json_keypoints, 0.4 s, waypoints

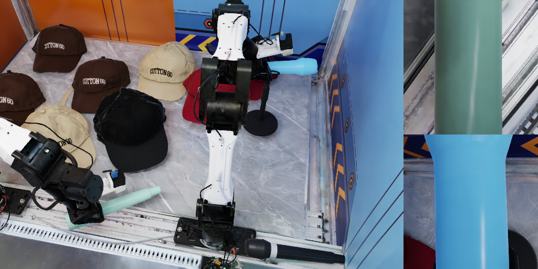R 408 -378 226, 28 -60 -74, -96 -16 -24, 39. L -14 -10 59, 16 -25 -95, -80 -61 2, 36. Camera -423 -351 881, 65 12 -75, 19 -98 0
{"right": {"points": [374.2, -305.4, 315.0, 436.3, -373.4, 232.6, 379.8, -382.5, 218.7]}, "left": {"points": [-33.4, 20.8, 173.0, -35.8, -26.4, 59.2, 8.4, 7.3, 57.9]}}

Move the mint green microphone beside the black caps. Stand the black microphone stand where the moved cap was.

{"right": {"points": [327.9, -303.7, 335.1, 398.6, -358.1, 252.6, 364.8, -372.3, 241.9]}, "left": {"points": [24.6, 46.1, 166.7, 23.0, 8.1, 51.3, 57.1, 24.5, 51.6]}}
